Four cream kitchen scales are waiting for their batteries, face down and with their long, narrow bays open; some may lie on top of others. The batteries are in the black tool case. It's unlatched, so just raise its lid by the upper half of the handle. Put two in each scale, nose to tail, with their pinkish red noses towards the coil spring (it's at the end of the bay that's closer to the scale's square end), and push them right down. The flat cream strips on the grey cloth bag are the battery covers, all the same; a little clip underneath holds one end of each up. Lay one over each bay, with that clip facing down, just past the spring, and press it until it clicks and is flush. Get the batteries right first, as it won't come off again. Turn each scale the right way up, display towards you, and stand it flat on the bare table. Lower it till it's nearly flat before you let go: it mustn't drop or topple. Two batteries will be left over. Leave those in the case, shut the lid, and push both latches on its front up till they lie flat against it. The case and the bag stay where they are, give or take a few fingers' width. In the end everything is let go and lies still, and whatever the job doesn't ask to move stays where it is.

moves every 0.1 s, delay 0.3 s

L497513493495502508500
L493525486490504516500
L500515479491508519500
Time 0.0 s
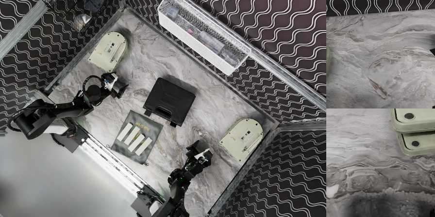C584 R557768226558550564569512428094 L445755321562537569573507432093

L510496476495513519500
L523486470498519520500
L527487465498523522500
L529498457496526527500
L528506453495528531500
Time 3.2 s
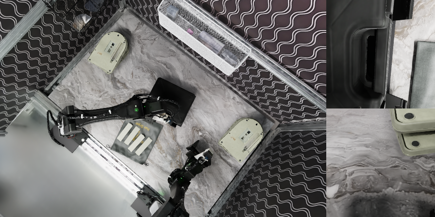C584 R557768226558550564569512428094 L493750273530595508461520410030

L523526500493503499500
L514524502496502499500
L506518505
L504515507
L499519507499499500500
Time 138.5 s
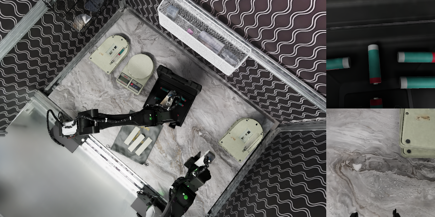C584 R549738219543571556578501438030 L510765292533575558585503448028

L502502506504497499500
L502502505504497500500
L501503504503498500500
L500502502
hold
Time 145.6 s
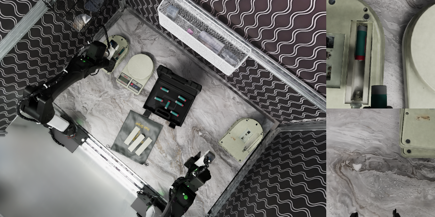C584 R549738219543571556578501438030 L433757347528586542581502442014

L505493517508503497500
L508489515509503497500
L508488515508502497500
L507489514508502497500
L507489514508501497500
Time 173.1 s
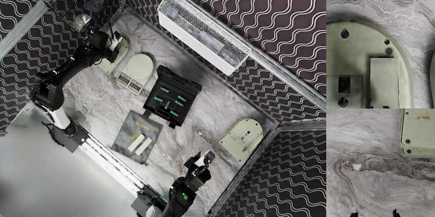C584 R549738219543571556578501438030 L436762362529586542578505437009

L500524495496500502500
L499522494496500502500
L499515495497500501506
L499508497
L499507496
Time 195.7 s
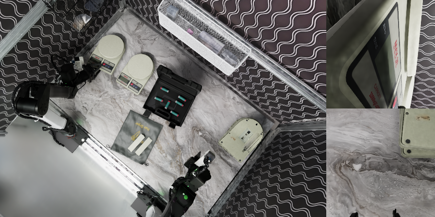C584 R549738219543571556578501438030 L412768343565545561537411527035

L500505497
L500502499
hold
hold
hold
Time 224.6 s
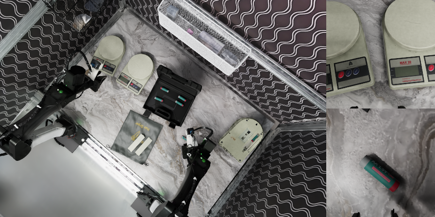C584 R537764231480594527596514523026 L424741322540572556579504438035

R512487516531458506500
R509487516526469504500
R500484513520481503500
R496483511515489503500
R493484509512494503500
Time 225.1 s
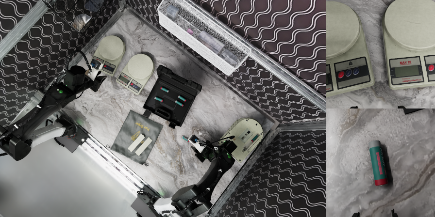C584 R545767233450583527562512578026 L424741322540572556579504438035

R494485510510497503500
R496485511509499503500
R497486510508500503500
R498487510507500503500
R498489508506500502500
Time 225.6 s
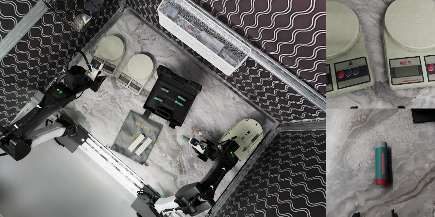C584 R545766234446580527551506586026 L424741322540572556579504438035

R499493505504500501500
R499496502
R500498501
hold
hold
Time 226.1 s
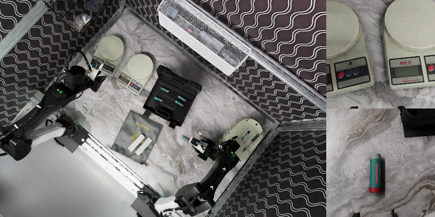C584 R545763236444576531551502586026 L424741322540572556579504438035

hold
R497502504501500499500
R493505509502499498500
R486509510502498499500
R479511512502497500500
R480511511
R486509510
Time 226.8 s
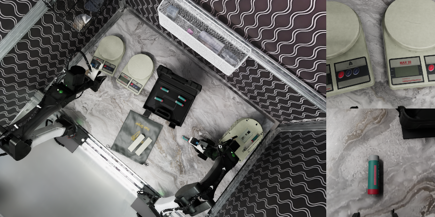C584 R545764237444576532551501586026 L424741322540572556579504438035

R492508508
R495508508
R495508508
R494509508
R492510506500500499500
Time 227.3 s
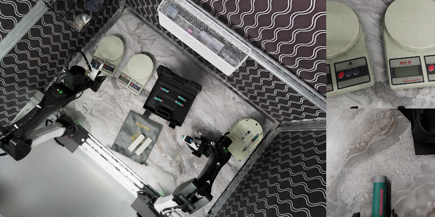C584 R537768239441575530547502588026 L424741322540572556579504438035

R490510504499500500500
R492507503
R494506502
R497505502
R497504501
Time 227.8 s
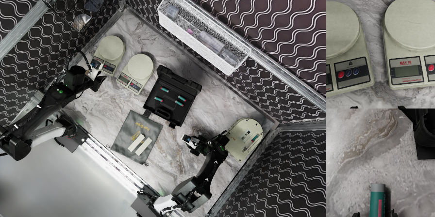C584 R535771241442575530547501588026 L424741322540572556579504438035

R497504501
R497504501
R497503501500500500494
R498502501500500500494
R499501501500500500488
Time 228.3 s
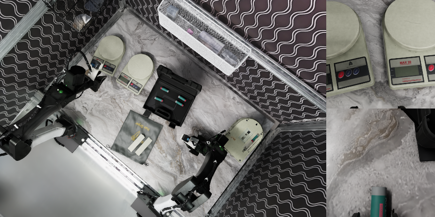C584 R535772241442575530547502588026 L424741322540572556579504438035

R500500500500500500489
R500500500500500500491
R500500500500500500492
R500500500500500500495
R500500500500500500495
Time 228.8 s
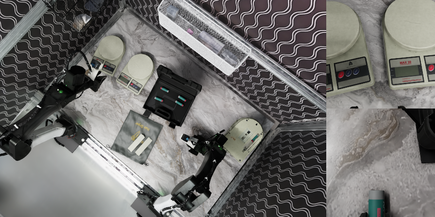C584 R534773241442576530548502588014 L424741322540572556579504438035

R500500500500500500504
hold
hold
hold
R497491497499501501500
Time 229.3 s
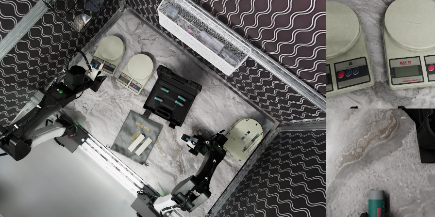C584 R534773241442576530548502588013 L424741322540572556579504438035

R495483495498502502500
R499462494498505501500
R504444495498509501500
R522432502500516498500
R539427509502522495500
R558440508502534494500
R570454503500543495500
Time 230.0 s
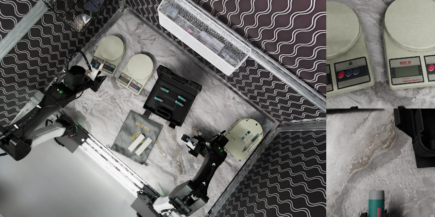C584 R534764241443576532551503586013 L424741322540572556579504438035

R578473494496552499500
R588484491494558500500
R592490487493563500500
R593490484492565499500
R592489483492566498500
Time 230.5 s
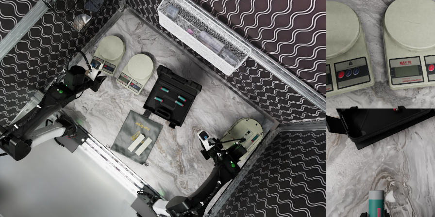C584 R555746241466578552584500555013 L424741322540572556579504438035

R591489481492567498500
R592487484494564497500
R592491487495560496500
R585501490496550496500
R577508492497541496500
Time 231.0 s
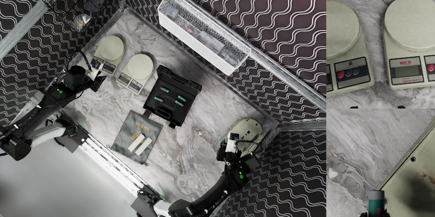C584 R581745233503586552598508482013 L424741322540572556579504438035

R561510491498529496500
R548510490499521495500
R533506490499514495500
R525501493499509495500
R523497496499506494500
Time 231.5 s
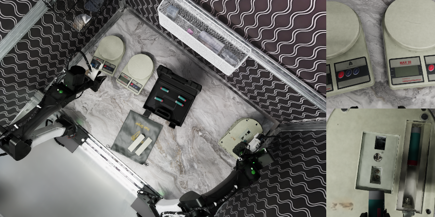C584 R604747232526588540578506437013 L424741322540572556579504438035

R522496497500504493500
R520498496499504494500
R519499496499504494500
R518498497499503494500
R514498498500502495500
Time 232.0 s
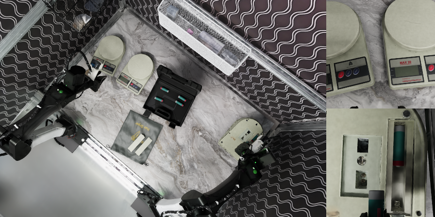C584 R606748230528588538573506432013 L424741322540572556579504438035

R509497499501501497500
R504497501
R501498502
hold
hold
